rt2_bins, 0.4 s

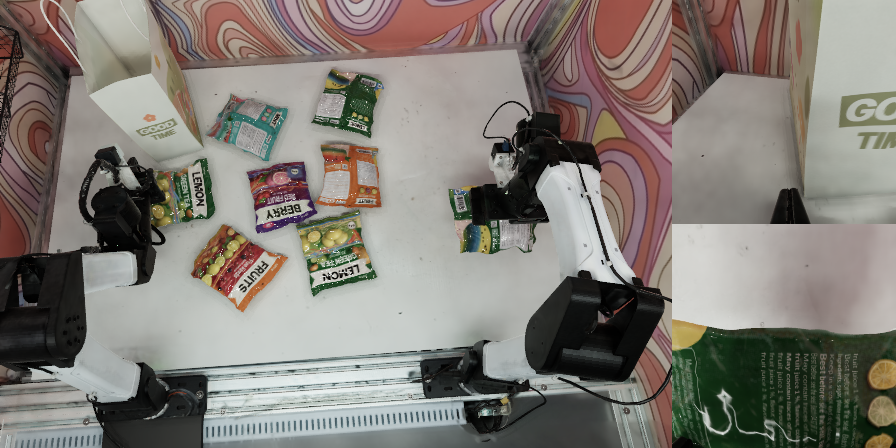R 281 -364 112, 1 0 -100, -3 -100 0, 84. L 448 342 95, 94 20 -26, 21 -98 -1, 0. Camera 31 -43 890, 31 -2 -95, -7 -100 0

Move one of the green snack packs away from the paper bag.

0 93 117 127 129 128 127 33 128 128 128 128 128 128 255
